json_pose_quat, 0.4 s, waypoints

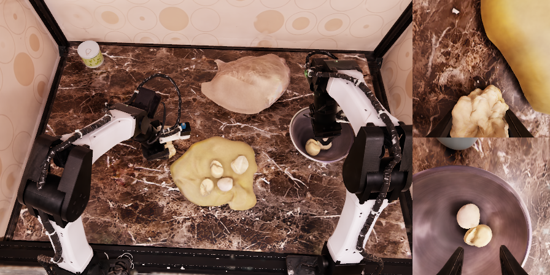R 358 -338 92, -20 -27 -94, -98 4 19, 44. L 354 133 18, 6 -27 -96, -98 -22 0, 57. Camera -2 8 866, 42 -1 -91, -1 -100 0
{"right": {"position": [0.358, -0.338, 0.092], "rotation": [0.168, 0.691, -0.703, 0.029], "gripper": 0.044}, "left": {"position": [0.354, 0.133, 0.018], "rotation": [0.088, 0.773, -0.618, 0.109], "gripper": 0.057}}

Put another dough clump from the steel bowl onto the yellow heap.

{"right": {"position": [0.373, -0.357, 0.077], "rotation": [0.169, 0.671, -0.721, 0.018]}, "left": {"rotation": [0.088, 0.774, -0.618, 0.109], "gripper": 0.055}}
